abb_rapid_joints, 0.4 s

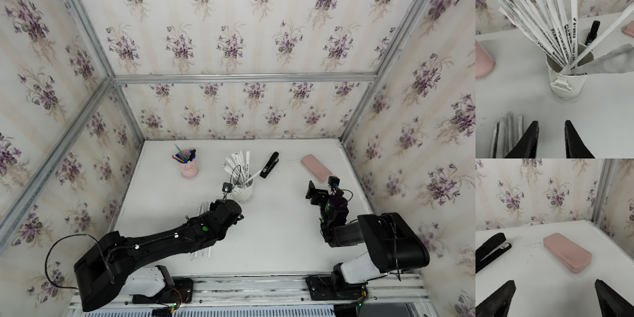R joints 3 89 12 66 11 4, 364 -314 118, 98 -13 -17, -14 -99 -4, 84. L joints -54 75 37 -2 -35 -24, 278 80 139, 83 -18 -52, -23 -97 -3, 27. Camera -126 51 877, 65 -1 -76, -2 -100 0
T_ROB_R: MoveAbsJ [2.9,89.2,12.1,66.2,11.1,3.9], vmax, fine, tool0;
T_ROB_R: g_MoveTo 83.8;
T_ROB_L: MoveAbsJ [-54.5,75.4,37.4,-1.8,-34.8,-24.0], vmax, fine, tool0;
T_ROB_L: g_MoveTo 27.3;

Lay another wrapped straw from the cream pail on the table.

T_ROB_L: MoveAbsJ [-57.7,78.7,34.2,22.6,-43.6,-18.5], vmax, fine, tool0;
T_ROB_L: g_MoveTo 28.5;
